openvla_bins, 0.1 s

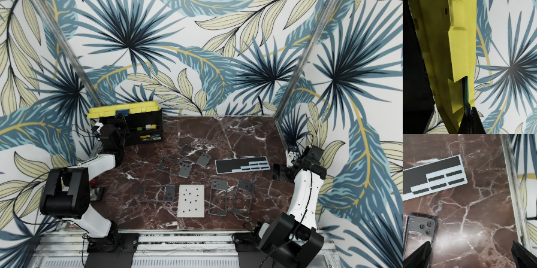R 368 181 784, 8 25 97, 98 13 -11, 93. L -394 -91 865, -18 -78 60, 0 -61 -79, 4. Camera 878, 0 -62 -78

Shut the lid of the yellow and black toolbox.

128 128 128 128 128 128 255 129 139 132 130 128 129 0
